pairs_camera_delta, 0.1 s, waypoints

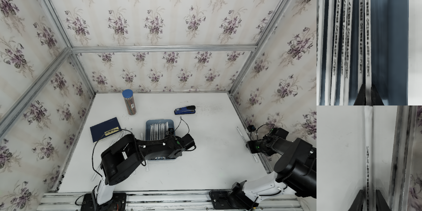R 552 242 807, 7 25 97, 98 -18 -3, 16. L 69 258 785, -3 28 96, 100 -2 4, 7. Camera 789, 0 -65 -76

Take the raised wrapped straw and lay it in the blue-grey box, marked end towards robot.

R: rotation rx=-0.3 ry=-0.1 rz=+0.5 grip=-10 | L: rotation rx=-0.3 ry=-0.1 rz=-0.2 grip=+9
